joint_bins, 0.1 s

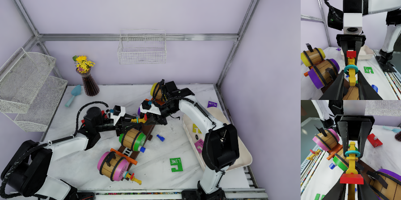R joints 22 100 89 -62 -52 -70, 294 -41 218, -14 80 -58, 99 17 -1, 19. L joints -26 87 40 40 55 3, 286 11 229, 15 -99 -6, -99 -15 4, 29. Camera -126 -55 884, 64 -1 -77, -2 -100 0

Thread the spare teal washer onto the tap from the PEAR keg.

128 128 128 128 128 128 0 127 127 132 113 127 135 0
